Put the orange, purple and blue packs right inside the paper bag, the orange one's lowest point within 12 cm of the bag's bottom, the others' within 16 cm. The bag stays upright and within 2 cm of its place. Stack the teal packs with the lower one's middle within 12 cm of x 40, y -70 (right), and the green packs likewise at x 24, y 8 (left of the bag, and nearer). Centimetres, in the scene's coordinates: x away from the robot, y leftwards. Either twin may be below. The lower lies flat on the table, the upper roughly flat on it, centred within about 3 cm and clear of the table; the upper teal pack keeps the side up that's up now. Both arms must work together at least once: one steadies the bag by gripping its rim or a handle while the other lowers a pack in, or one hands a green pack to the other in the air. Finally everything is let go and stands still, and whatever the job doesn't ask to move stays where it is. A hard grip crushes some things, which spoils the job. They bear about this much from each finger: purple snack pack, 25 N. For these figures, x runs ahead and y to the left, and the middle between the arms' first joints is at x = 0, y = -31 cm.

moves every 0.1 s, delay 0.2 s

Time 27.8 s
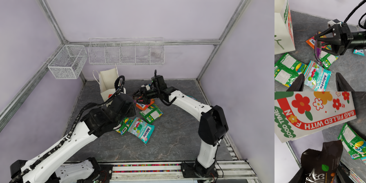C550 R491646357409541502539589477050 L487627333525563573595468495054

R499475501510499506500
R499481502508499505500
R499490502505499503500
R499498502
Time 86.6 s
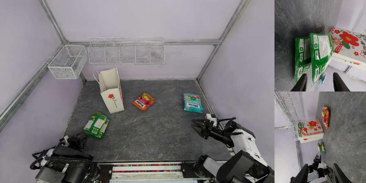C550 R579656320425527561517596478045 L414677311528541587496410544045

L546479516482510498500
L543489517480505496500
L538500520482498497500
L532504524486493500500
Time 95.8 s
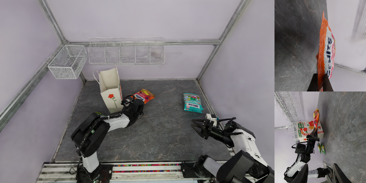C550 R579656320425527561517596478045 L504669369526545585521411541009

L472435469507503536491
L468441467505502540491
L465449466503501543491
L464452466502501544491
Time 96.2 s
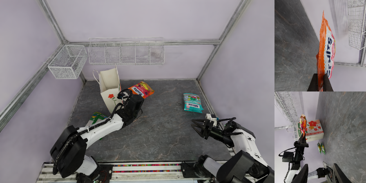C550 R579656320425527561517596478045 L501644363521538590538412528009

L463454466501501545491
L462453467501501545491
L460454469501500546491
L459455470500500546491
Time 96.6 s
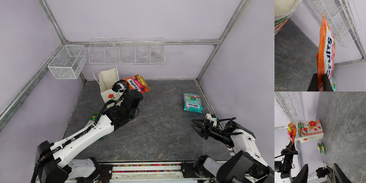C550 R579656320425527561517596478045 L492618353510533594567428518009

L456459473499499546491
L455462476497499546491
L452472482494498544491
L452480486492497542491
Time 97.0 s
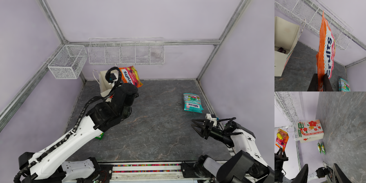C550 R579656320425527561517596478045 L484599347502528596584448514009

L451496495488496538491
L448507502485494536491
L454515507484494531491
L463519508484496527491
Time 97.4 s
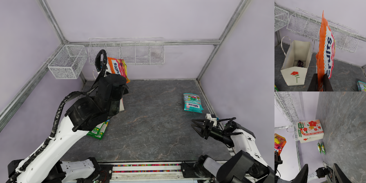C550 R579656320425527561517596478045 L470586344490527596595474517009

L478523507484499522491
L488523506485501518491
L496520504488502513491
L499518502490502510491
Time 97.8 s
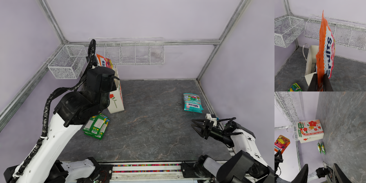C550 R579656320425527561517596478045 L457585345477531592596493526009

L500518502492501508491
L500517502492501507491
L500516502493501506491
L500516502493501506491
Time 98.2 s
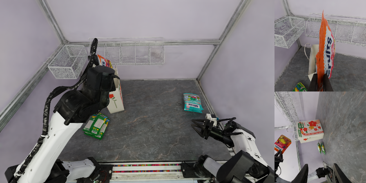C550 R579656320425527561517596478045 L457586346477533592597499525009

L500515502493500505491
L501512502495500504491
L501508501497500502491
L500503500
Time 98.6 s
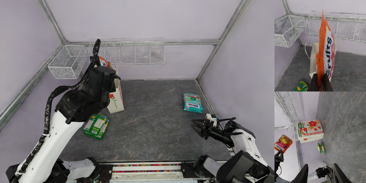C550 R579656320425527561517596478045 L456588346476536590597503524009

L499500499
hold
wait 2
L499499499
L499498499
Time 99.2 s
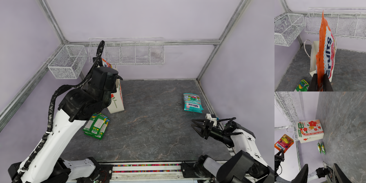C550 R579656320425527561517596478045 L457591346476538589597506524009

L498497499
L499497499
L499497499
L500498500
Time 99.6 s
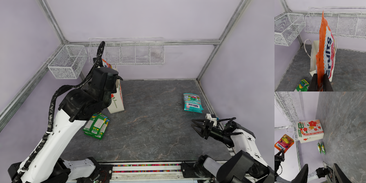C550 R579656320425527561517596478045 L457591346475538589597506524009

hold
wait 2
L498500508498500500491
L496501515497500500491
L492502529494501500491
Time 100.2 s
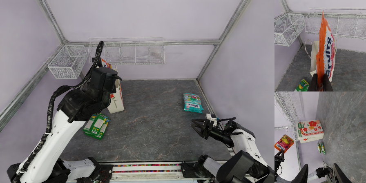C550 R579656320425527561517596478045 L456590346475537589597505524009

L492503539491503500491
L493507544488504500491
L496514543485506501491
L499526535483507501491
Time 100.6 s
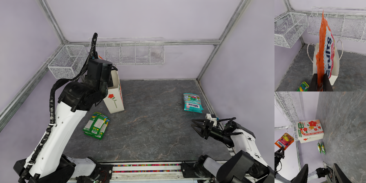C550 R579656320425527561517596478045 L451590355472541587596504528009

L500535529481506501491
L501545521479506502491
L503549518479506502491
L503553514477508503491
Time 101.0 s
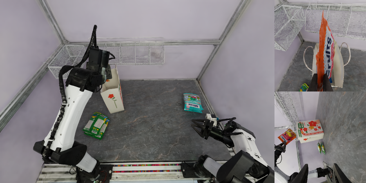C550 R579656320425527561517596478045 L448596368473552581596508527009

L503553512476509503491
L503554512476508502491
L502553512477507500491
L502552512479504495491
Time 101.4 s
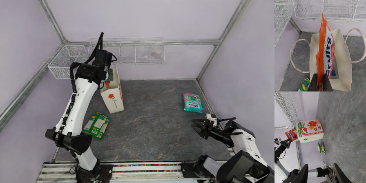C550 R579656320425527561517596478045 L447611373475567570597515520009

L501552512481501492491
L502551511483496488491
L504552509485492485491
L506552507486490484491
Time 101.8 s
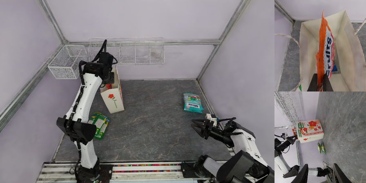C550 R579656320425527561517596478045 L446626379479580556598515515009

L507553504486490484491
L507553502485491486491
L507553502485492487491
L507544501487494490491
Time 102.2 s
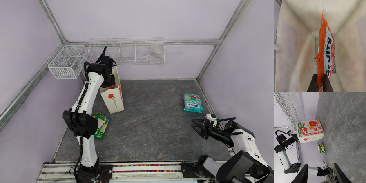C550 R579656320425527561517596478045 L446641382485589544597504524009

L506534498489496492491
L505522496492498494491
L504515495494499496491
L503514495494499497525
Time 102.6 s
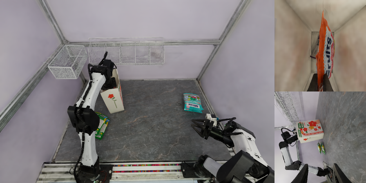C550 R579656320425527561517596478045 L447650383490592537596499529009

L503513495494499498525
L502513494494499498520
L502513493494500498500
L501513493494500499500
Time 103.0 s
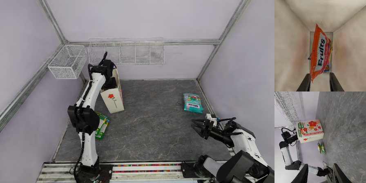C550 R579656320425527561517596478045 L448650384491592538596497529033

L500513493494500500500
L500511493494500500500
L500508494495500500500
L500505496497500500500
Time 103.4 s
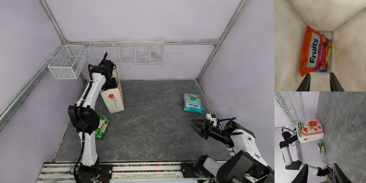C550 R579656320425527561517596478045 L448651383492593536596497529033

L499500498
L499497500
L499497500
L500498500
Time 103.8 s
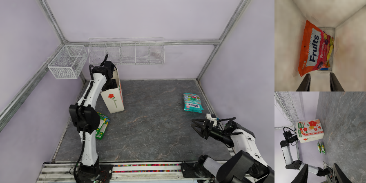C550 R579656320425527561517596478045 L448654382492595532596498530033

L500497500
L500497500
L500498500
L500498500
L500498500
L500497501
L500496501
L500496501
L500496501
L500496501
L500496501
L500496501
L500496501
L500496501
L500497501
L500497501
L500497501
L500497500
L500497500
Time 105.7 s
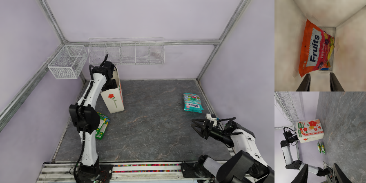C550 R579656320425527561517596478045 L448654382492594532595498530033

L501491500502501501500
L502485499504502503500
L503469498508504506500
L505454496511506509500
L505444493513509513500
L505442489512512516500
L503451483509511516500
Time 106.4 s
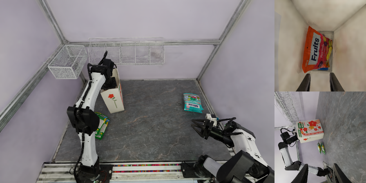C550 R579656320425527561517596478045 L448645382490591540596499527033

L502460481508510514500
L504469478507505508500
L506474477508501502500
L511478477510496496500
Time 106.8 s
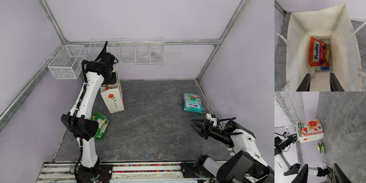C550 R579656320425527561517596478045 L450627378485583554598506517033

L515480479512493491500
L517483477514492490500
L518485475514491490500
L516490474512493493500
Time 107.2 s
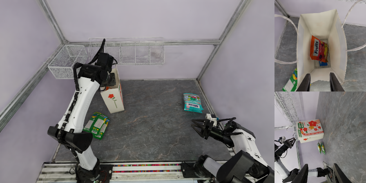C550 R579656320425527561517596478045 L453618368487577562598501519033

L514493477511494496500
L509499486508495499500
L506504494505495500500
L504505503503496501500
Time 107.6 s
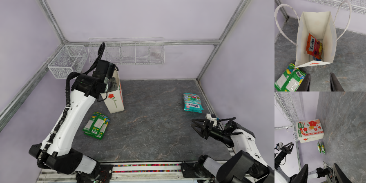C550 R579656320425527561517596478045 L457613356490571570597492522033

L504507506501497501500
L504507507
L504507507
L504507507
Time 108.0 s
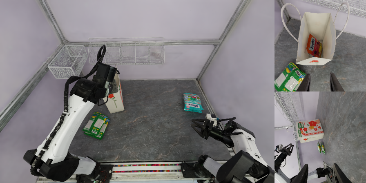C550 R579656320425527561517596478045 L458613354488568572596491525033

L504507507
L504507506
L503507505
L502507505
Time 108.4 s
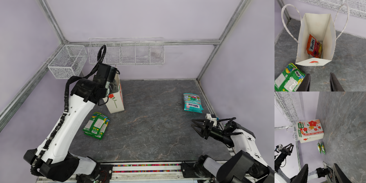C550 R579656320425527561517596478045 L458613354488567573596490525033

L502506504
L501503502
hold
hold
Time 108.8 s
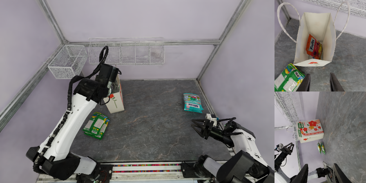C550 R579656320425527561517596478045 L459614356487568572596492525033

hold
hold
hold
hold
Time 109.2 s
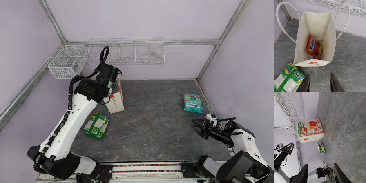C550 R579656320425527561517596478045 L459615356487568572596492526033

hold
hold
hold
hold
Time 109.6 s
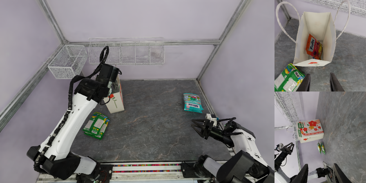C550 R579656320425527561517596478045 L459615356487568572596492526033

hold
hold
hold
hold
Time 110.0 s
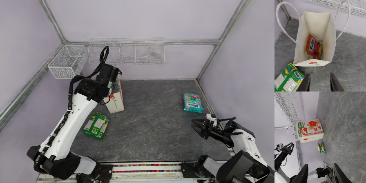C550 R579656320425527561517596478045 L459615356487568572596492526033

done
